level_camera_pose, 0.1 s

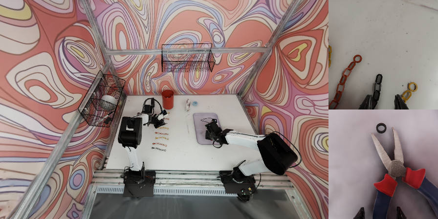R 318 855 438, 9 84 53, 99 -1 -16, 35. L -40 838 542, 65 71 27, 40 -2 -92, 27. Camera 880, -3 78 63, 100 4 0
R579714359509584553599499484035 L490709386565571527540498408027

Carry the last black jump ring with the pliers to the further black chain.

R579708359508583555599501484044 L490712388564571529542499409027
